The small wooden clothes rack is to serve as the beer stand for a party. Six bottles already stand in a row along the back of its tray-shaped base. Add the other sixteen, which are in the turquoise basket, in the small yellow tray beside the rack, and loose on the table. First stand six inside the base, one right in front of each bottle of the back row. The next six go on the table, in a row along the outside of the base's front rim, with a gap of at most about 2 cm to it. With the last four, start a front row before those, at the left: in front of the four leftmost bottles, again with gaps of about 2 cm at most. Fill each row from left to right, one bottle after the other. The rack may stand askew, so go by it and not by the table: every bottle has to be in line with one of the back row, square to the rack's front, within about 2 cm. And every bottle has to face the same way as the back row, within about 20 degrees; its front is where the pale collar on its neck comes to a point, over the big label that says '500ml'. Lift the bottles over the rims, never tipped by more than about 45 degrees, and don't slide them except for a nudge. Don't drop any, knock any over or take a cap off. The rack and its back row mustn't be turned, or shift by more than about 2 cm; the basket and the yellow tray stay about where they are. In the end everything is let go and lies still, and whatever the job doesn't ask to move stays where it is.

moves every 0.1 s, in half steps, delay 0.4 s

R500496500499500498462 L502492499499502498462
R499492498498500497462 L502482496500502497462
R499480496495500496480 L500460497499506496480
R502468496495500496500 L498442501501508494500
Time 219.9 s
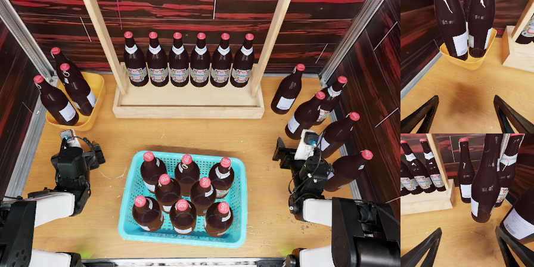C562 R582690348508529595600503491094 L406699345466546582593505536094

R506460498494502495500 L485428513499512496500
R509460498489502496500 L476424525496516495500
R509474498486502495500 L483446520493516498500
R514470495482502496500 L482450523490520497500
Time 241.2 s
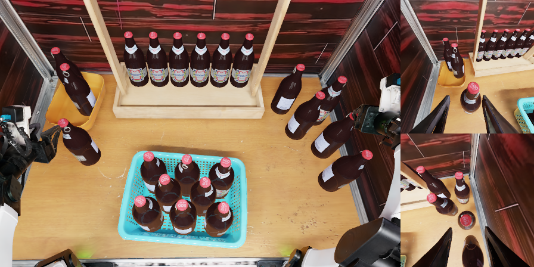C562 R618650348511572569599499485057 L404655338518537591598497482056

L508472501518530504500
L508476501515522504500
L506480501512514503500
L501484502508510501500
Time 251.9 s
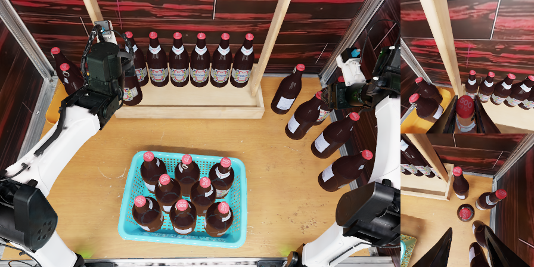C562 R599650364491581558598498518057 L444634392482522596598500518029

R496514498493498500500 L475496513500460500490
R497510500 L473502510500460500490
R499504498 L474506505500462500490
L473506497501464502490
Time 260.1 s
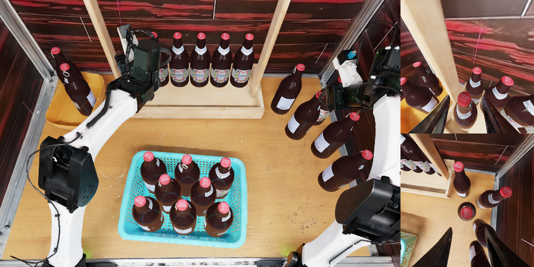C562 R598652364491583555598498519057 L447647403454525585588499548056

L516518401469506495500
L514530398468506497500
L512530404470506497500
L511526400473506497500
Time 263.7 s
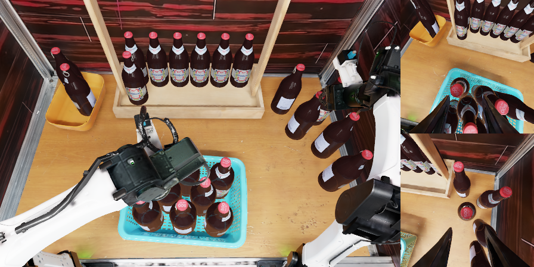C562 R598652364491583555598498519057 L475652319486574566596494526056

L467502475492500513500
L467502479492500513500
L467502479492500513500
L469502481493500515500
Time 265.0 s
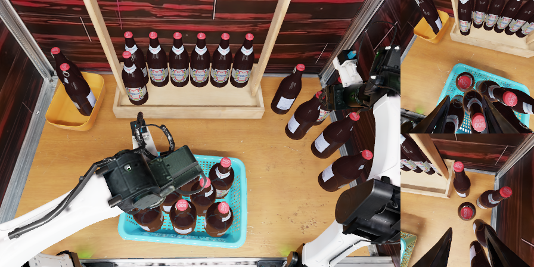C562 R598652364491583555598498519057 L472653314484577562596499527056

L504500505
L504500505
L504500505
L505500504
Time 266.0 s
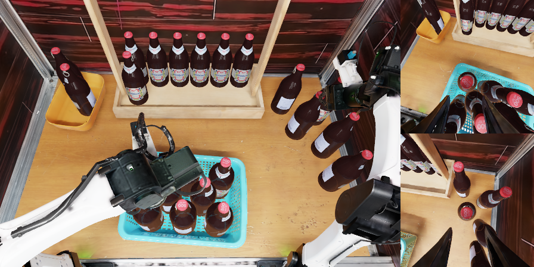C562 R598652364491583555598498519057 L472654314482577562596501527056

hold
L498506507
L495512514
L494524522
L492536526
L490544527
L493542528
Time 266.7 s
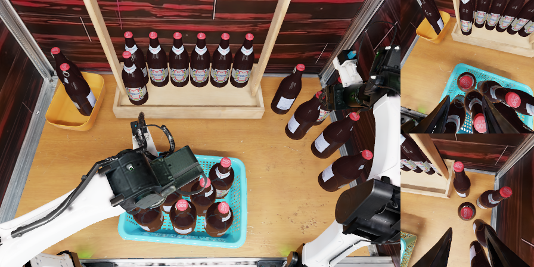C562 R598652364491583555598498519057 L472653314483577562596500527056

L495538526
L498532524500506497500
L500524517500506497492
L503516510499506496492
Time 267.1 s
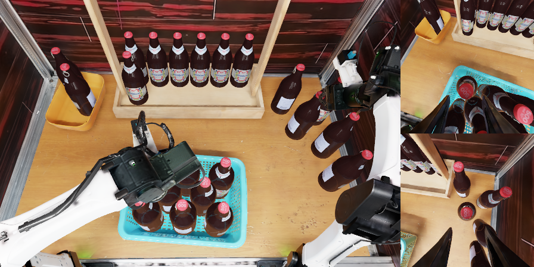C562 R598652364491583555598498519057 L470658318480576562596501529056

L502508506499506496482
L501506502498504497486
L498506497498504497492
L498506494
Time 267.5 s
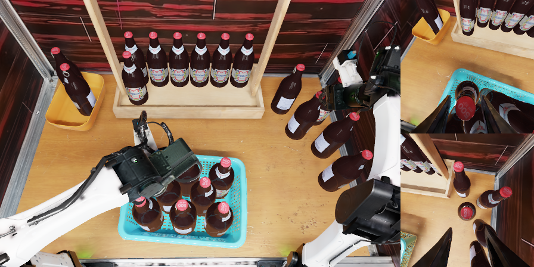C562 R598652364491583555598498519057 L470663322480576562596502529051

L498506494
L499504496
L499502496496504498486
L498500497497502500486
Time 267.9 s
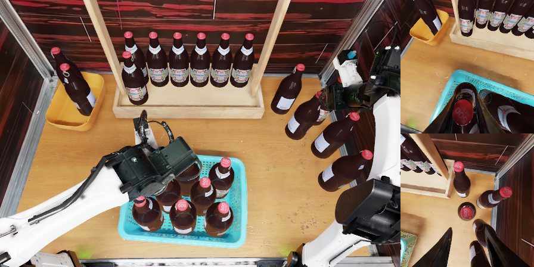C562 R598652364491583555598498519057 L470663323481575563596501528035

L500502497499502498492
L500500497499502498492
L502500499499502498492
L504490505503500498472
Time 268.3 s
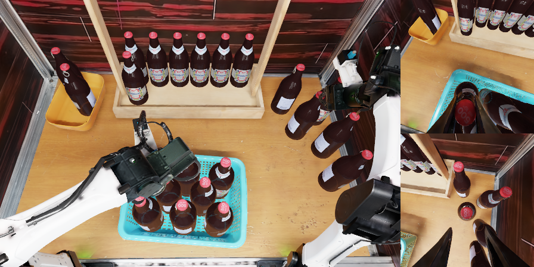C562 R598652364491583555598498519057 L470664322482576563596501527029

L504478509509498496490
L504478509509498496490
L504478509509498496490
L504478509509498496490
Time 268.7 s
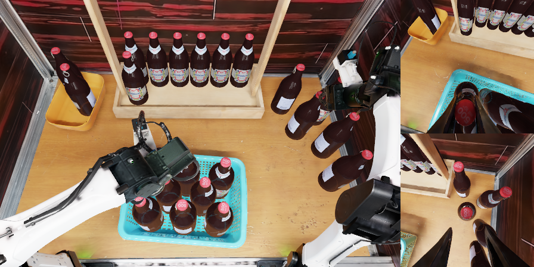C562 R598652364491583555598498519057 L469664322482576563596500527029

L504478509509498496490
L503478508509498496490
L502478509508498497490
L502480509508498497490
L502480509508498497490
L503480508508498497490
L502480509508498497490
L502480509508498497490
L502482509508498497490
L503472508506504498490
L502464503503510498490
L500440507503518498490
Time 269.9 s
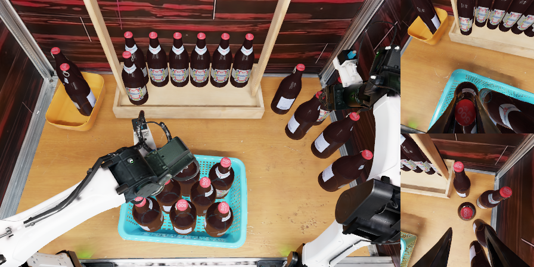C562 R598652364491583555598498519057 L470664322483576563596500527029

L498422511502524496490
L494412509502526496490
L492412506503526498490
L490438497500522503490
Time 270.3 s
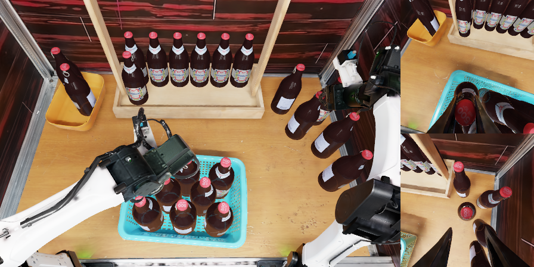C562 R598652364491583555598498519057 L470661323484576564597499525029

L490464493495520506490
L492488493494514505490
L498498494494510502490
L503498498499506498490
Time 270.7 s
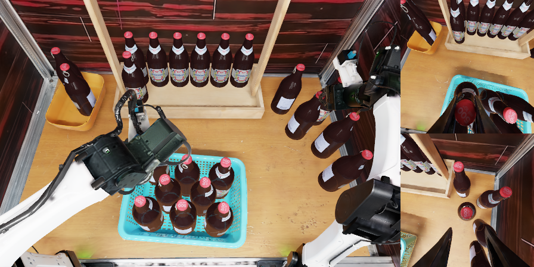C562 R598652364491583555598498519057 L470650325492575566599497516029

L507494500501504494490
L510492503504504492490
L510492503504502492490
L508490504504502492490
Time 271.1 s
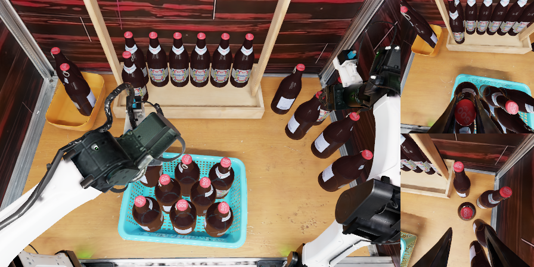C562 R598652364491583555598498519057 L468646324492577564600503509029

L506492505505502494490
L506494505
L504498505
L502502503
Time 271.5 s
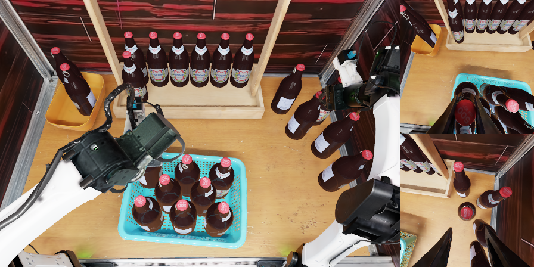C562 R598652364491583555598498519057 L468646323493577563600503508029

L501506502
L498506501
L497506500
R508498491501502502500 L497494500498502501490
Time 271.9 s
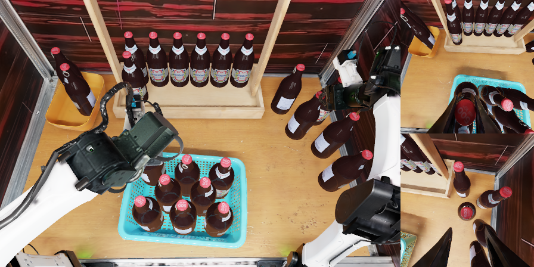C562 R598652364491583555598498519057 L469644324496576565600500507029

R518494484501506502500 L497480500498506501490
R529490471504510502500 L497452502499514498490
R537490460504514502500 L498424504500522497490
R544494455504516502500 L495406504502528496490
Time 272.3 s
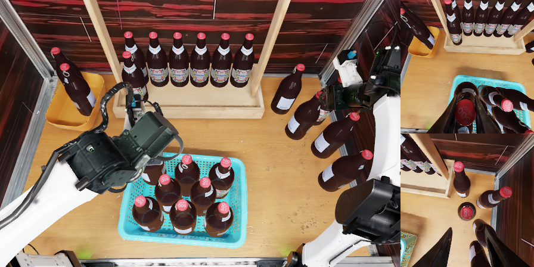C562 R598652364491583555598498519057 L469645324496576565600500507029

R542496459505516504500 L492408503502534496490
R538502464505516504500 L480434507500538500490
R535506467505514504500 L467456509498544501490
R533506471505514504500 L453474514498548501490
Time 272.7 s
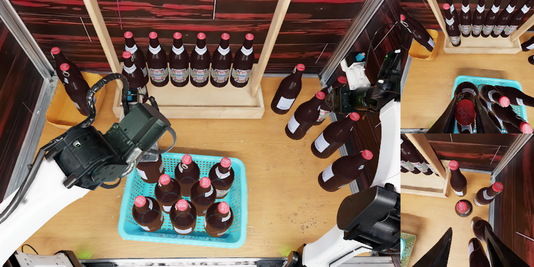C562 R602650360494582557599497514057 L468638325501576565600498501029

R530506473505512504500 L446474518502554496490
R520506483504510505500 L474476512505546494490
R518510484504508505500 L483488515508552491490
R518514484504508505500 L492496523509556488490
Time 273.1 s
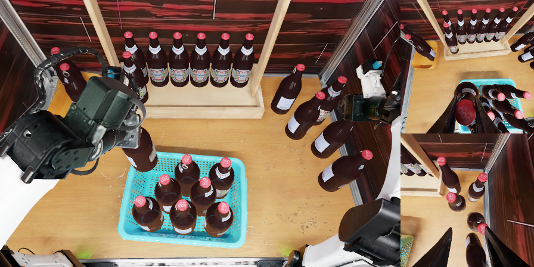C562 R609649353499580560600497506057 L461628328509575566599498489029

R515514487501508504500 L511498522507550482490
R516514488502508503500 L501496529511550484490
R514514489502508503500 L497494532517554485490
R515518487502508503500 L497500532516558478490
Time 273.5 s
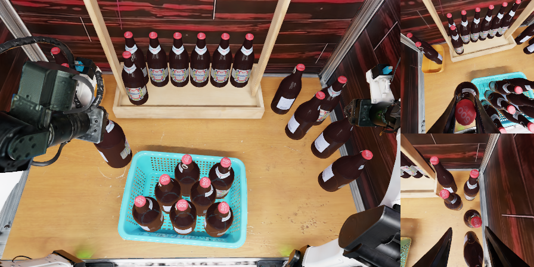C562 R612649350502579561600497501057 L447626329515576563597501476029

R515518487502508503500 L491508534517556480490
R513516490504506502500 L499514533516558481490
R511516492502506503500 L507518532516558478490
R508512497 L513520535514556475490
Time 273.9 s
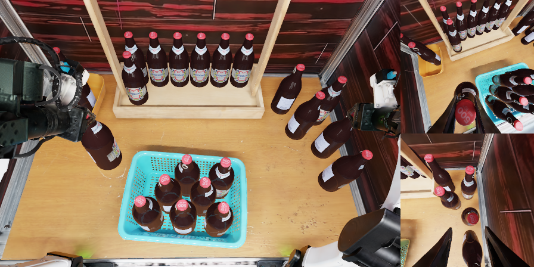C562 R614650348504579562600497497057 L438631332523578559593499464029

R504508499 L515526534513554473490
R502508499 L517522533511552472490
R502510499 L517520530510548470490
R502510499 L517518527510544470490
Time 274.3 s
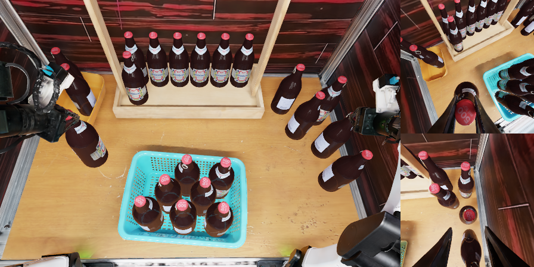C562 R616652346505578562600497495057 L428636334530577556588501452029

R502508499 L518516524510542470490
R502504499 L517516520509538471490
L516516518507534472490
L517514517505530474490
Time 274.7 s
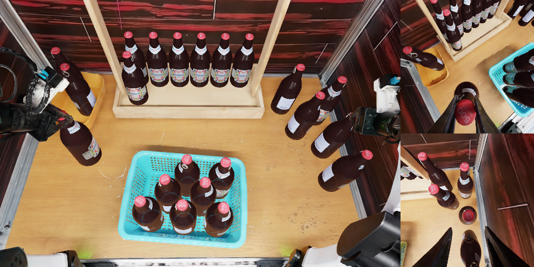C562 R616652346506578563600497494057 L422642337536577552581501442029

L516512515504528475490
L528500511504524472490
L530496510504522472490
L530492510504520472490
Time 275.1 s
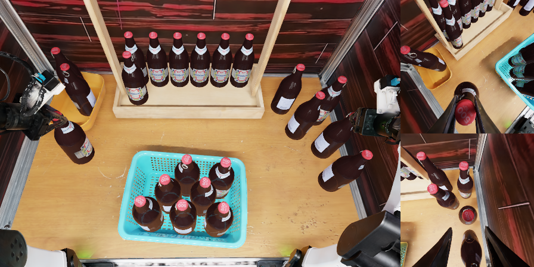C562 R617652346505578563600499493057 L415649341538578549575504434029

L529490509504518472490
L527490510504518472490
L530490507503516473490
L532488509503516473490
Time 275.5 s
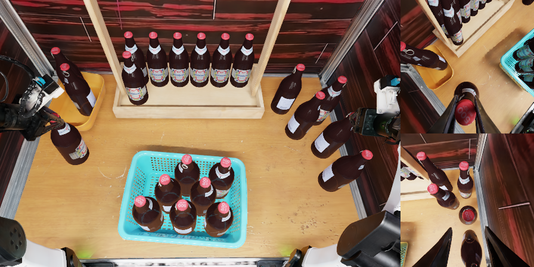C562 R617653346505578563600499493057 L411653342538580546571506430029

L533486508503514473490
L529488506503512473490
L528490504501512474490
L529490506501512474490
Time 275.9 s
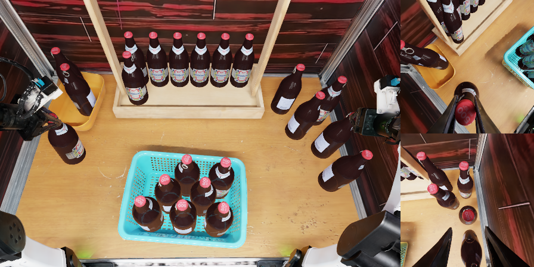C562 R617653346505578563600499493057 L408655343538581545569507428029

L534488505501512474490
L536486505501510472490
L540482503501510472490
L540482503501510472490
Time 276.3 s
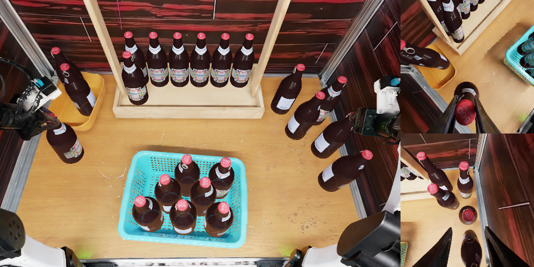C562 R617653346505578563600499493057 L407656343538581544568508427029

L540482503501510472490
L540482503501510472490
L540484503503510470490
L540484500504508472490
L540482500505508474490
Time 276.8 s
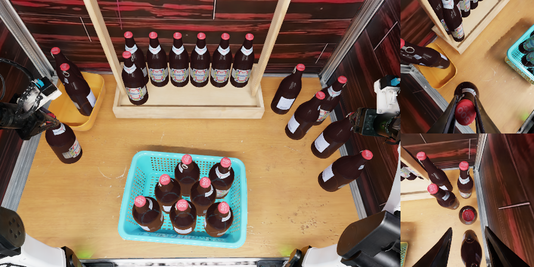C562 R617653346505578563600499493057 L406657344537582544567509427029

L536480501507506475490
L530482503507506480490
L525484504505504484490
L520486503505504486490
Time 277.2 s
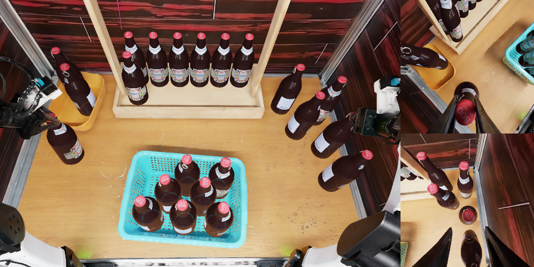C562 R617653346505578563600499493057 L407657344540582542567505426029

L514490502503502490490
L510492503502502493490
L506496501
hold
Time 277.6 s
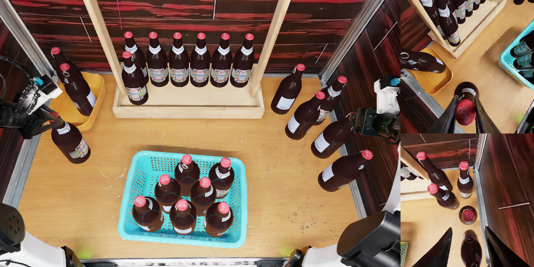C562 R617653346505578563600499493057 L410655344545579542566503425029

hold
hold
hold
L499510498
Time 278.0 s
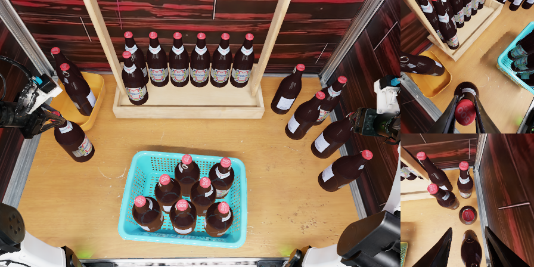C562 R617653346505578563600499493057 L411654344548576543565501424029

L499518496
L499530496
L500542493
L500542493
L498532494
L496516495507500502490
L498510497507500502490
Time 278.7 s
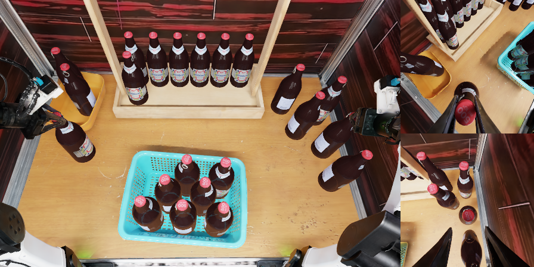C562 R617653346505578563600499493057 L411657344549576542565500424029

L498510494507500502490
L500508493505500504490
L502510489
L502508489
